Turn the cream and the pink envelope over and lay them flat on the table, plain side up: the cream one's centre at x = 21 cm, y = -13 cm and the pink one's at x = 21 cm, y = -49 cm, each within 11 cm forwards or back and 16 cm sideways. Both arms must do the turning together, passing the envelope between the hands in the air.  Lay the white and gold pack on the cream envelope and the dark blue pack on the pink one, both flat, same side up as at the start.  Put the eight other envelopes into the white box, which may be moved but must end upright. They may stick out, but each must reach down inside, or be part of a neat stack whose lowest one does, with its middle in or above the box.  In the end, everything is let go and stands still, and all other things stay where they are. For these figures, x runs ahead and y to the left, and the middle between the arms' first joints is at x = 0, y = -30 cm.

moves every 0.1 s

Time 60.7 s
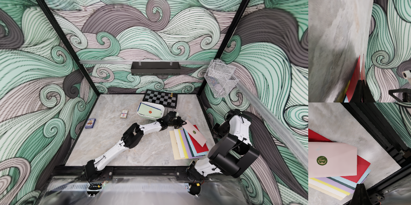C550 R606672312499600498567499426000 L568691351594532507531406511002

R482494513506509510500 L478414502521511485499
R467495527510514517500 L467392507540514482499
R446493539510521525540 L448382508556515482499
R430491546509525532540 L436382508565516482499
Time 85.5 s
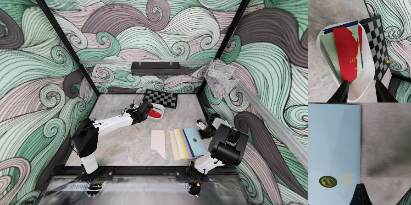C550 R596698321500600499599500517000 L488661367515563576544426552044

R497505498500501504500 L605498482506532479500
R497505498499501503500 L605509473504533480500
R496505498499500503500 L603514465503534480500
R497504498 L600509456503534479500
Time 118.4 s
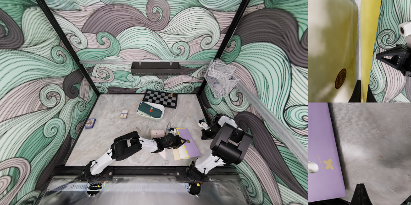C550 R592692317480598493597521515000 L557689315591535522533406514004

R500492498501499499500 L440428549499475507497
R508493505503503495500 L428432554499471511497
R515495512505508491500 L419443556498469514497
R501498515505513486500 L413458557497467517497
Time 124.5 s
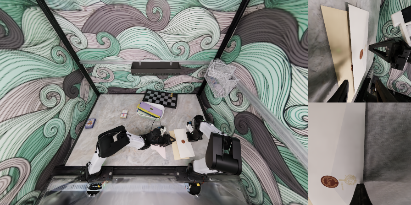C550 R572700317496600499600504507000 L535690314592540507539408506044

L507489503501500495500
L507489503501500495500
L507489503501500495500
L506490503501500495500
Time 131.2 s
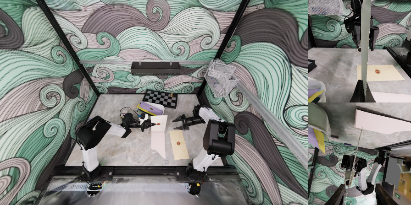C550 R532661331409542497509512401047 L501662335600501500500495400002

R483478509478511511500 L497492499503499499499
R492487507488506506500 L497492499
R495491505493503504500 L497492499
R496492505497502503500 L497492499
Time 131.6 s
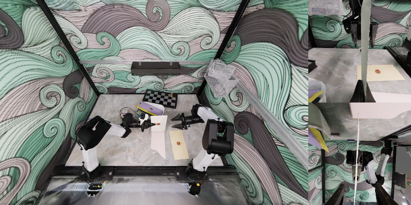C550 R530658332407536498502500400047 L501662335600501500500495400002

R496493504498501502500 L497492498
R497493503 L497492499
R497494503 L498493499
R497494503 L499495500
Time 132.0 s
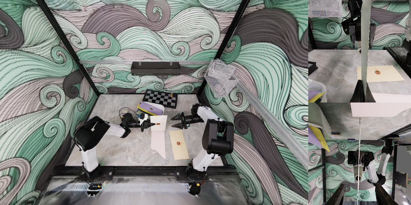C550 R529657333406535498502500400047 L500660335600501500500497400002

R498496501
R499498500
hold
hold
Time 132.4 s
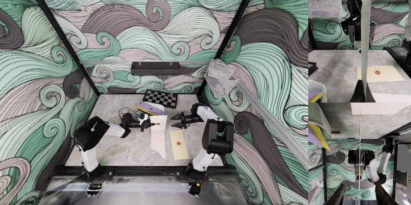C550 R529656334406534498502498400047 L500660335600501500500498400002

hold
hold
hold
R493501508501502502500
R485501515503505504500
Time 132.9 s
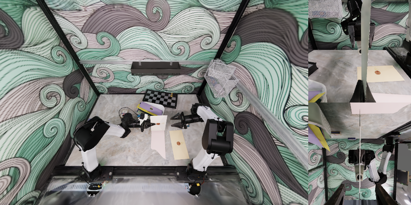C550 R528656334406533498501497400047 L500660335600501500500498400002

R474504514504504504500
R468507509504502503500
R467504502505500502500
R469502499505500502500
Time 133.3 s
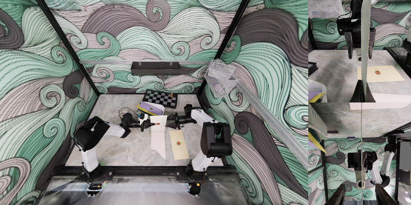C550 R517660334405531497502495400047 L500660335600501500500498400002

R478502497504500501460
R485500498504500501460
R494498502505501500472
R498498501505501500494
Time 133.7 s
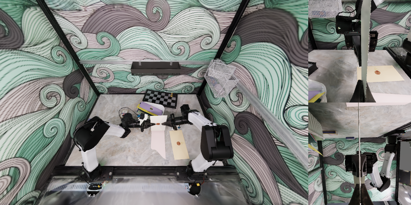C550 R513661334405531496502495400002 L500660335600501500500497400002

R500498499504500500500
R500498498503500499500
R500499498503500499500 L495496495502504499540
R500499498503500499499 L490492489505507498540
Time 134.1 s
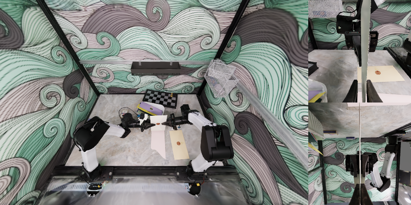C550 R513661334405531497502496400002 L500660335600501500500497400015

R501499498503500499499 L475494489504507498529
R501500499503500499499 L460496492503506499505
R501500498505500498499 L443500505497499502500
R501501498506499498499 L435501515491494504500
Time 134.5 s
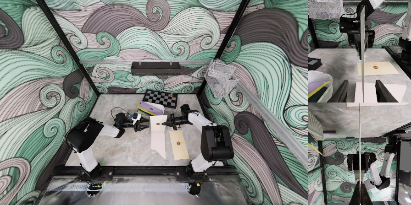C550 R513661333405531497502496400002 L486658336600501501501497400044

R498504499510495494499 L429491523492488503500
R495508500514492490499 L426485526493485502500
R479499509532484490499 L422481522495483501500
R466488520548477493499 L420480518496482501500
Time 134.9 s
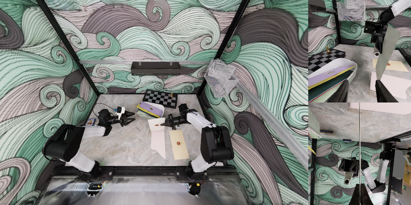C550 R511662332407537494509506401002 L464652345598502521521495402044

R452484522558471497499 L431484510497484500500
R445488522561468500499 L443488504498486500500
R439501516560467502499 L468495503499492500500
R436508513559467504499 L486498505500495500500
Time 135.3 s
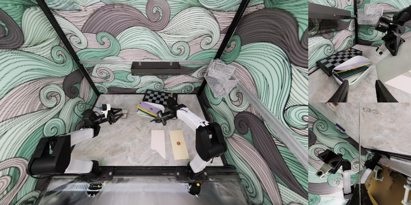C550 R491657335412544483543558430002 L442644349591500542542498409044

R432514509560467507499 L498502504
R429516507561468511499 L499502503
R425523502562468514499 L500502503
R422528499562469517499 L500502503
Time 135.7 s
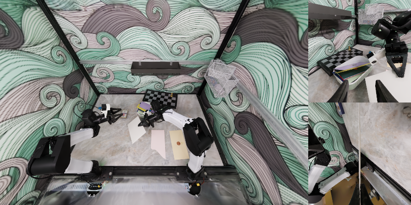C550 R469664330416548474553584485002 L441644349591500542542499409044

R429541490554471517499 L500503502
R437551483547474517499 L500502503
R457555487533482513499 L500502503
R473557491522489509499 L500502502
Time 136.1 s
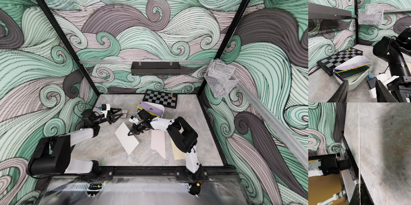C550 R451681320419549467541587528002 L441644349591500542542498409044

R488546501513495506499 L500502502
R495534508508499505499 L500501502
R498519509505500504499
R499511508502500504499
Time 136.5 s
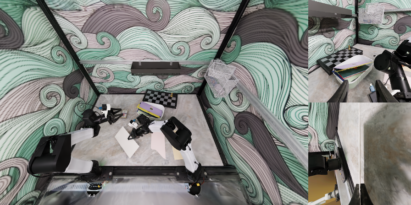C550 R450690318420549466540586531002 L441645350591501542542497409044

R500507508501500503499 L500498501
R500507507501500503499 L500498501
R500507507502500503499
R499507506502500503499
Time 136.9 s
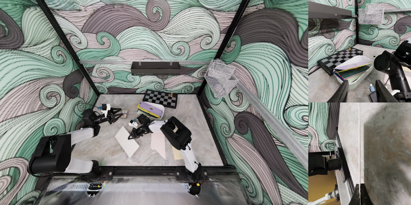C550 R450690319419549466539587531002 L441644350591501542542498409044

R499507506
R499507505
R500506504
R500503503
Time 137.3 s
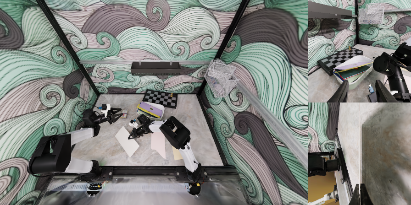C550 R450692320419548467538587532002 L441644350591501542542498409044

hold
hold
hold
hold
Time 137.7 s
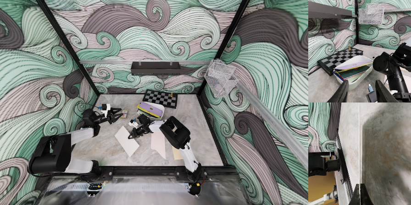C550 R450692320418547467537587533002 L441644350591501542542498409044

hold
R501501500500500499540
R500501500500500499540
R500501500499500499529
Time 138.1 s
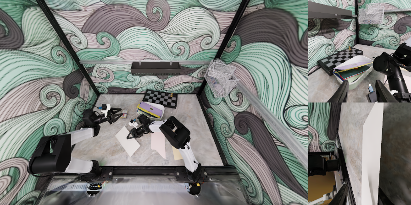C550 R450692320418547467536587533041 L441644350591501542542498409044

hold
hold
hold
hold
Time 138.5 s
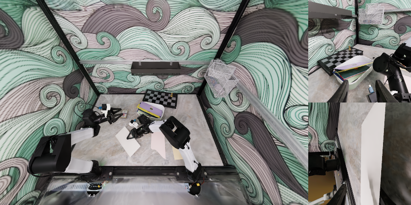C550 R450693320419547467537587532043 L441644350591501542542498409044

R499498501
R505504505504501496500
R511509509508502491500
R521512513514502485500
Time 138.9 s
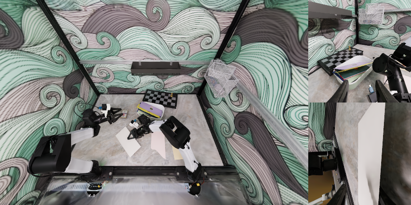C550 R452695321421552468541585534043 L441644350591501542542498409044

R529513515519501481500
R535504515519499482500
R540497514518497482500
R544487517511499484500 L502504507491497497500
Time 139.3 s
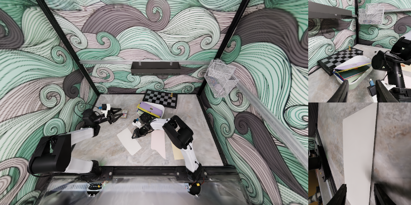C550 R461697325430567475553572545043 L441644350591501542542498409044

R544477518506500486500 L505508514482493494500
R547458520505503487460 L526515517468494489500
R550442521507505487460 L545522517457497485500
R562434519509508485477 L567530509450500484500
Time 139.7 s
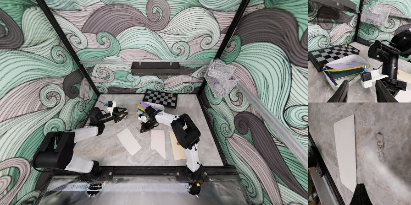C550 R475687333437576481563563545000 L452648354591504542541471414044

R572434518510510483500 L577535503446501485500
R587451508507512479500 L581536493446500488500
R596467499505513476500 L580536488447498490500
R601483488503513474500 L575537480449496494500
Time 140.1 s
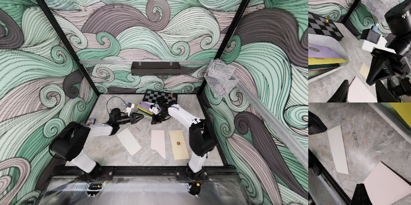C550 R499671341448586497578548540000 L481659348594514530531429437044

R602492482502513474500 L573539475451495496500
R601503474500512473500 L568540467453494499500
R599510470500512473500 L566541462455493500500
R593519474503512474500 L560541455457493502500
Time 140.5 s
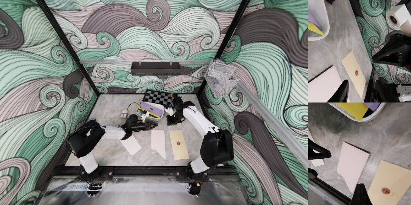C550 R530671336469595506592529526000 L506671334595526519531409472044

R587524481507511475500 L557541451460492504500
R579535478505510477500 L552529451469494500500
R574543474503509477500 L550518454478497496500
R560550470501508481500 L535520470486497496500
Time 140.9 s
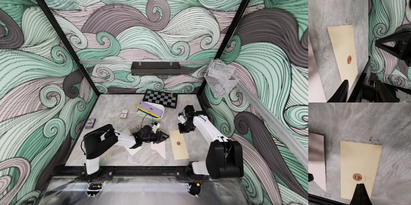C550 R554683326489599506599510513000 L524681315594534509534406499044

R549552469500507484500 L523523485492497497500
R531546474499504489500 L507521495495498500500
R519540480497502492500 L497517500497500502500
R505522489498501497500 L496506500
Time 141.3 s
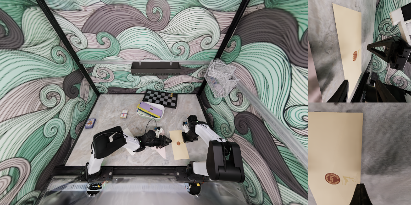C550 R563698316497600501600503507000 L528688311593535507535406504044

R497511491497502501500 L497503501
R496503493 L497502501
R498502492 L497503501
R499502492 L497503501
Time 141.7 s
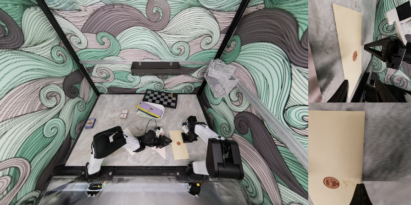C550 R562699316496600501600504507000 L528688311593535507535406504044

R500502492 L497503501
R500502492 L497502501
R500502492 L497503500
R500501493 L498502499
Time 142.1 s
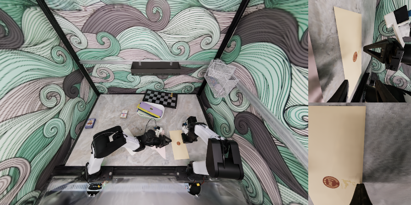C550 R562700315495600499600505506000 L528688312593535507535406504044

R501500496 L498502498
R501499498 L498502498
R501498499 L498502498
R501498499 L499502499
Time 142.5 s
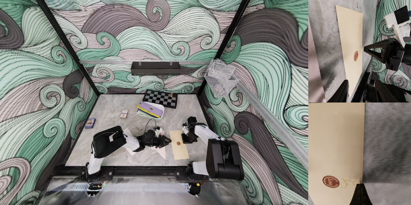C550 R562700314495600500600505505000 L527689311593535507535407505044

hold
hold
hold
hold
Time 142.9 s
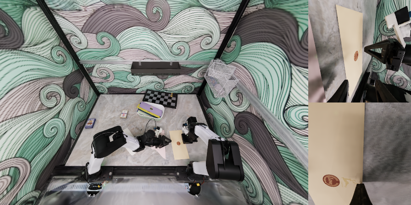C550 R562700314496600499600504505000 L527689311593535507535407505044

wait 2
R499504501501501499500 L501501500
R499509501501502500500 L502501500
R497512500 L505503501500501500500
R496513501501500502500 L507503502
R493510500500497507500 L510502502500502499500
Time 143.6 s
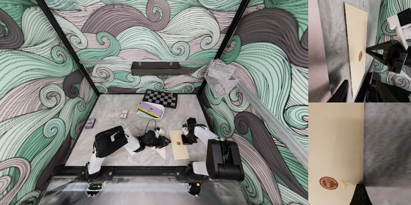C550 R562702313496600499600504504000 L527692311593537506537407506044

R490508497498495513500 L512499503501502498500
R490507496498495518500 L512497503501502498500
R490506497498495523500 L512497503502502498500
R491505499498496524500 L510497503502502498500
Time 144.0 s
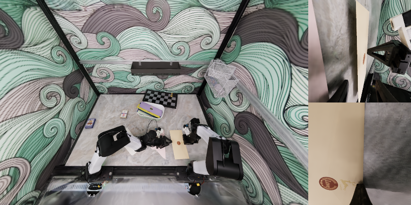C550 R561702313483599499598517504000 L529693312593537505537407505044

R493505499498497525500 L509496502
R496506499498498521500 L507495501
R499507500499499518500 L506493502
R499507500499498511500 L506492502
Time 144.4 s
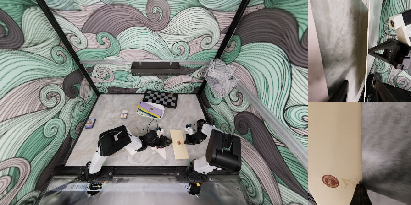C550 R561702313463593498593537500000 L530694312593537504537407505044

R499507500500497506500 L506493502
R499507500500497503500 L505494502
R500508500500497501500 L502497500
R500508500
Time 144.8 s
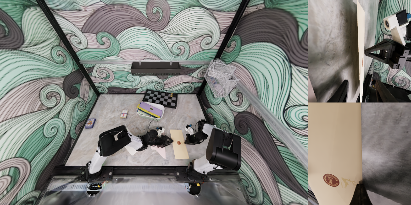C550 R561702313461592499592539501000 L531692313594535504535406503044

R500508500
R500508500
R500508500
R500507500
R500508500
R500508500
R500508500
R500508500
R500508500 L503505501498498503500
R500508500 L507510502497497504500
R500508500 L515510503497497504500
R500508500 L522508504497497504500
R500508500 L525506502498497503500
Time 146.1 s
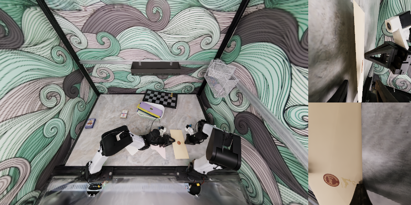C550 R561702313461592499592539501000 L536693314593536504536407504044

R500508500 L525503501498498502500
R502505494496498499500 L517504501498498502460
R504501489493499497500 L509506501498498502460
R511494487491500494500 L503507502498497502477
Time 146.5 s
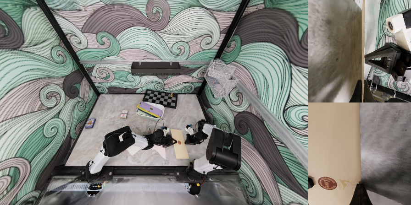C550 R562702312463593496593538500000 L541693313593537503537407504002

R516486487490501492500 L503500502
R524471495492505485500 L504488501500499495500
R531460503495508477500 L504476500501501490500
R539445516500519471540 L497465500500501485499
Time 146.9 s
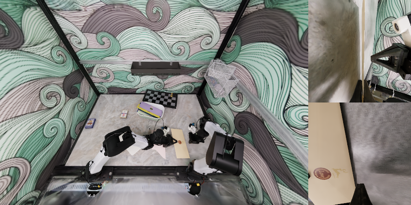C550 R570694312478597494598522495007 L542691313594534504534406504002

R544437525504528468540 L489458500498501482499
R544435530508531473540 L472472515494489495499
R542436531511531478531 L461480534491476508499
R527458524509521488524 L455460554492466514499
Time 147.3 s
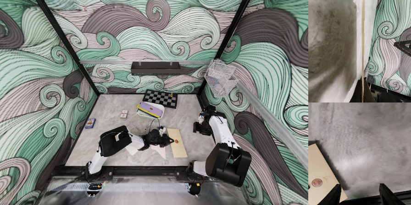C550 R582673323505600508595498470065 L534688316593534510533406512002

R514477520508511495509 L451446565493461517499
R505493511504505499500 L440448569494457521499
R503496508503502500500 L431457569493455524499
R503497507503502500500 L423470567493453528499
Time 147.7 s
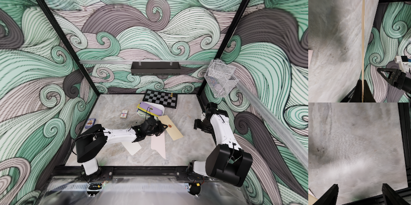C550 R584670325508599510593496465069 L521667335578547542538412528002

R503497507 L415477564492453531499
R502497507 L409483561493453533499
R502497507 L405483557494453535499
R502497506 L410482557497454533499
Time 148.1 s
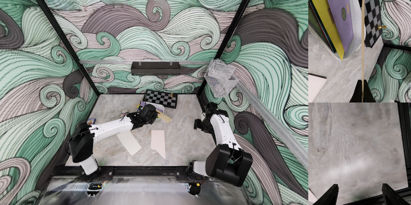C550 R584670326508599510593497464069 L502655356540563566541423548002

R502497506 L417483558499456533499
R502498505 L438501559500463526499
R502500503 L455514558502469520499
R501501502 L471533541503479512499
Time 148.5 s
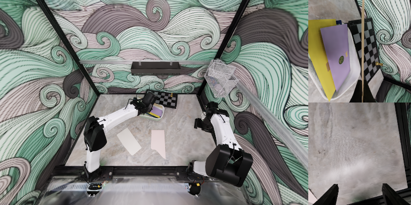C550 R584669327508599512593497464069 L492650375508565576538428558002

L483543527504486506499
L489544509502492504499
L493539501501496504499
L495529496499498504499
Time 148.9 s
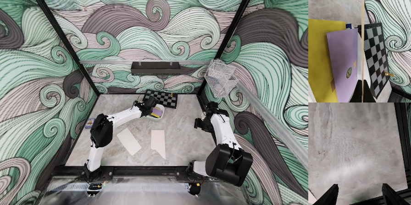C550 R585669327508599512593497463069 L489666380499566575538430561002

L496520493498500504499
L496511496499500504499
L495508497499499503499
L495506498499499503499
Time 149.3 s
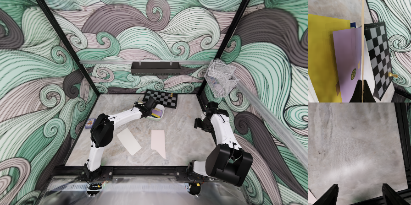C550 R585669327508599512593497463069 L489668380498566575538431561002

L495506497499499503499
L495506497499499503499
L495506497499499503499
L495506497499499503499
L496504498499499503499
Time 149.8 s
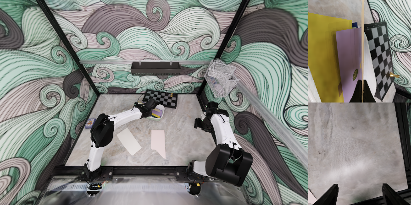C550 R585669327508599512593497463069 L489669379498566575539432562002

L496502499
L497501499
L497501499
hold
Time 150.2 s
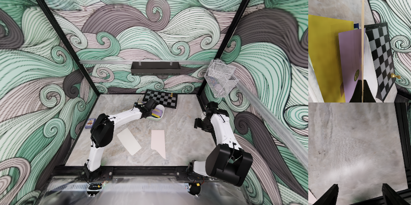C550 R585669327508599512593497463069 L488669379497567574539432562002

hold
hold
L499501500500500501529
L499500500500500500529
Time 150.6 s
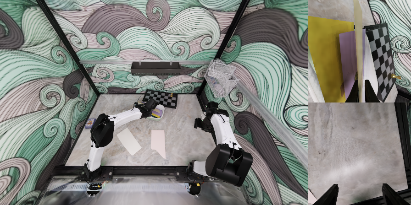C550 R585669327508599512593497463069 L488670379496567575540433562019

L500500500500500500520
hold
hold
hold
